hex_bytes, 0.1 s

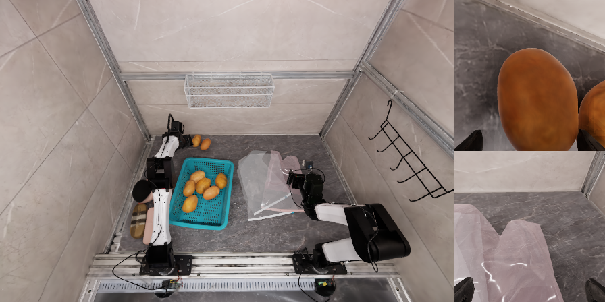R 357 757 504, 13 32 94, 99 -5 -12, 92. L -271 842 764, -2 84 55, 93 -18 31, 79. Camera 879, 0 76 65, 100 1 0

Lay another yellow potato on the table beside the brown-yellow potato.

80080080080080080000081C80E7B17FC816814244
